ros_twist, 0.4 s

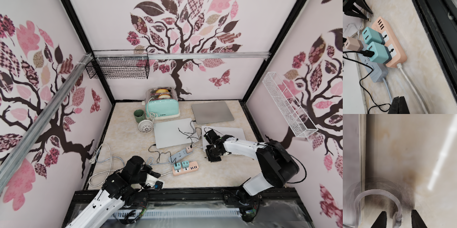R 223 -169 20, 8 10 -99, -99 -12 -9, 30. L 97 144 106, 25 -70 -66, -80 24 -55, 0. Camera -125 70 883, 64 0 -77, -1 -100 -1

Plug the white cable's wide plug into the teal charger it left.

right_twist: {linear: {x: 0.000, y: 0.004, z: 0.001}, angular: {x: 0.01, y: 0.00, z: 0.02}}
right_gripper: {position: 0.026}
left_twist: {linear: {x: 0.000, y: 0.000, z: 0.000}, angular: {x: 0.00, y: 0.00, z: 0.00}}
left_gripper: {position: 0.000}
